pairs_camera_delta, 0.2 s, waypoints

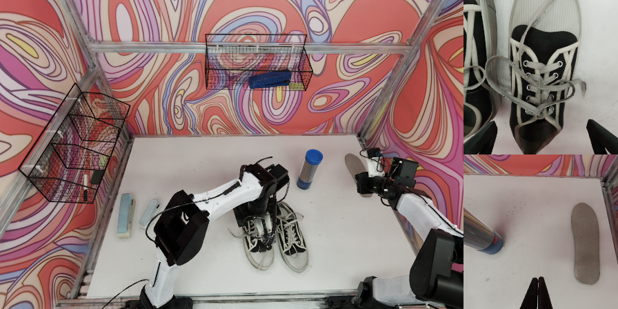R 454 81 897, -14 -16 98, 99 -5 13, 0. L 80 217 842, 1 62 78, -96 24 -18, 92. Camera 884, 0 -65 -76

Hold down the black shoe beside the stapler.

R: position x=-36 y=+0 z=-13 rotation rx=-7.0 ry=+0.4 rz=+1.0 | L: position x=+5 y=-1 z=-11 rotation rx=+5.4 ry=-0.5 rz=-8.1 grip=+1
